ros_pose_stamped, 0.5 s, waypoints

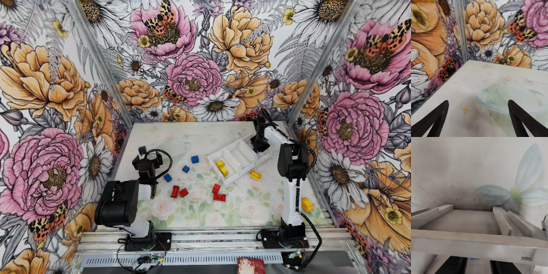R 484 -279 36, 19 -10 -98, -83 -55 -11, 31. L 390 359 125, 94 29 -19, 30 -95 0, 93. Camera -136 54 887, 65 -1 -76, -2 -100 0
right_pose: {position: {x: 0.4842, y: -0.2794, z: 0.0359}, orientation: {x: -0.874, y: 0.474, z: -0.110, w: 0.001}}
right_gripper: {position: 0.0309}
left_pose: {position: {x: 0.3897, y: 0.3593, z: 0.1253}, orientation: {x: -0.761, y: -0.117, z: -0.631, w: 0.095}}
left_gripper: {position: 0.0928}

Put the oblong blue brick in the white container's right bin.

right_pose: {position: {x: 0.4846, y: -0.2794, z: 0.0386}, orientation: {x: -0.874, y: 0.474, z: -0.112, w: 0.002}}
right_gripper: {position: 0.0221}
left_pose: {position: {x: 0.3896, y: 0.3594, z: 0.1254}, orientation: {x: -0.761, y: -0.117, z: -0.631, w: 0.095}}
